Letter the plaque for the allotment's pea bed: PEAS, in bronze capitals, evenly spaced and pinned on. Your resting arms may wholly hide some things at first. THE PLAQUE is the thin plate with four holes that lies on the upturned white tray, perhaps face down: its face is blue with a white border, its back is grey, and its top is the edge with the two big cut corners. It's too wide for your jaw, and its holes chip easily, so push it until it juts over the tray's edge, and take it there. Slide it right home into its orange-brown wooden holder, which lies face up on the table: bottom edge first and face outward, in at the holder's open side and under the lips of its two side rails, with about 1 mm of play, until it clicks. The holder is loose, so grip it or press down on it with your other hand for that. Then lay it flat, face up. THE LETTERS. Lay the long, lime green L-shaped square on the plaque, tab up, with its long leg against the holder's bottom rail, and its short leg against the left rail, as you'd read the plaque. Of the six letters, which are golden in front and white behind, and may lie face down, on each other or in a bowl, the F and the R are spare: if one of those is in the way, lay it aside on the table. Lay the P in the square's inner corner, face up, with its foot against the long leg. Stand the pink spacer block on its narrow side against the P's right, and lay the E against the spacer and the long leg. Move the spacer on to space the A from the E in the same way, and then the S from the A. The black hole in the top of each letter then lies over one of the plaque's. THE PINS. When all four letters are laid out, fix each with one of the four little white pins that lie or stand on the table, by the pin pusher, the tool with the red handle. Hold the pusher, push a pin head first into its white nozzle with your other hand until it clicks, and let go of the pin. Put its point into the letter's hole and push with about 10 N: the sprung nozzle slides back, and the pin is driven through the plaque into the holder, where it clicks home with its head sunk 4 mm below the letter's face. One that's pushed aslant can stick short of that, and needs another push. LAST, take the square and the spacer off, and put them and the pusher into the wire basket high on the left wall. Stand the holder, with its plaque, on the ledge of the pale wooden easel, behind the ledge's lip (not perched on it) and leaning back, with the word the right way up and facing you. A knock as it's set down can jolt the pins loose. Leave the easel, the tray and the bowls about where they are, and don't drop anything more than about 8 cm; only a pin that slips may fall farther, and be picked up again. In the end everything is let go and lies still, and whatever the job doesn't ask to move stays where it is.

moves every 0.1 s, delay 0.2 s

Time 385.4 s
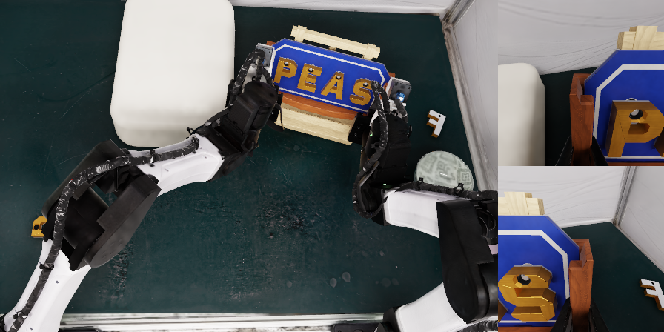C567 R574683367525529592596502473015 L515684381525530592596501474015

R499502501
hold
hold
hold
hold
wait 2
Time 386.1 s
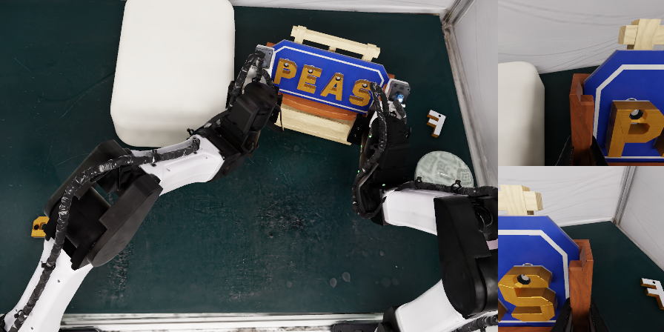C567 R574684368525529592596502473015 L515685381525530592596501474015

hold
R500501500 L500501500
R500502500
R500503500 L500502500
R500504500 L500503500
R500504499 L500503500
R500504499 L500504500
R501503498499500500490 L500503499500500500490
R501504498 L500505499
